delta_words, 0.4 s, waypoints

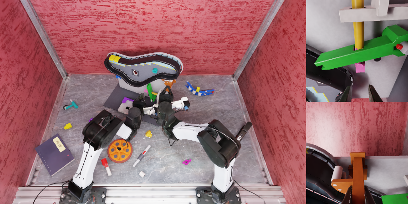R 94 734 587, 15 -2 99, -1 100 3, 14. L -36 852 624, 19 1 98, -1 100 -1, 25. Camera 962, 2 82 57, 100 -3 0

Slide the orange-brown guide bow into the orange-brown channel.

R left 32 up 9 away 2 tipaway 1 ccw 6 close 14 L tipaway 0 close 1
